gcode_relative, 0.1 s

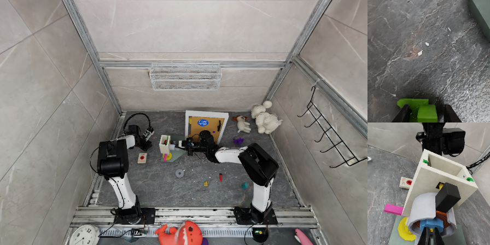R 328 96 151, 17 96 -23, 92 -7 39, 7. L 422 303 18, 42 -27 -86, -55 -83 -1, 36. Camera -120 63 901, 64 0 -77, 0 -100 0

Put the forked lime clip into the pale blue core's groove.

T1 G91 G1 X0.0 Y0.0 Z0.0 A0.0 B0.0 C0.0 S5.4
T2 G91 G1 X0.4 Y-0.4 Z1.5 A-0.5 B0.2 C0.0 S0.0
